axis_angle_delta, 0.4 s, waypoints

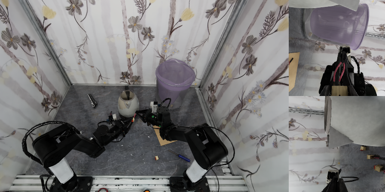R 351 -27 171, 51 84 -19, -2 -21 -98, 5. L 301 11 165, 68 -73 -1, 12 11 99, 21. Camera -114 -52 864, 65 -2 -76, 0 -100 2

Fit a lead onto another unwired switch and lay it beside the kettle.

right position: -0.4 0.4 0.0; rotation: 0.06 0.06 1.00 1.6; gripper: 3.6
left position: 0.0 0.0 0.0; rotation: 0.12 -0.05 0.99 0.1; gripper: 0.0
